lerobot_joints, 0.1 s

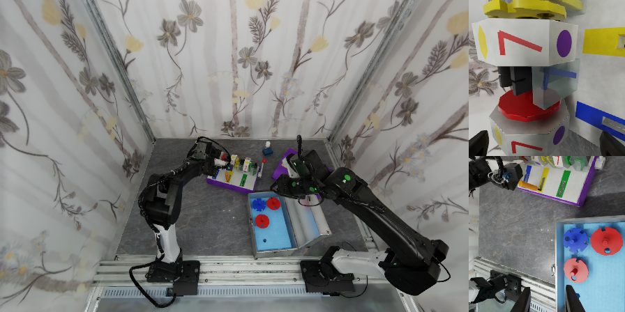R joints 41 70 83 -64 -7 47, 215 -86 295, 36 49 -80, 5 -86 -50, 31. L joints -15 109 74 -12 10 90, 480 152 116, 61 -33 -72, -70 22 -68, 96. Camera -127 73 901, 63 -1 -77, -1 -100 1
{"right_j1.pos": 41.5, "right_j2.pos": 69.7, "right_j3.pos": 82.7, "right_j4.pos": -64.3, "right_j5.pos": -6.8, "right_j6.pos": 46.6, "right_grip.pos": 32, "left_j1.pos": -15.0, "left_j2.pos": 109.1, "left_j3.pos": 73.9, "left_j4.pos": -11.5, "left_j5.pos": 9.7, "left_j6.pos": 90.1, "left_grip.pos": 99}

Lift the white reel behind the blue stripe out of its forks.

{"right_j1.pos": 41.5, "right_j2.pos": 69.7, "right_j3.pos": 82.7, "right_j4.pos": -64.3, "right_j5.pos": -6.8, "right_j6.pos": 46.6, "right_grip.pos": 33, "left_j1.pos": -14.7, "left_j2.pos": 108.6, "left_j3.pos": 74.3, "left_j4.pos": -9.9, "left_j5.pos": 10.4, "left_j6.pos": 90.4, "left_grip.pos": 100}
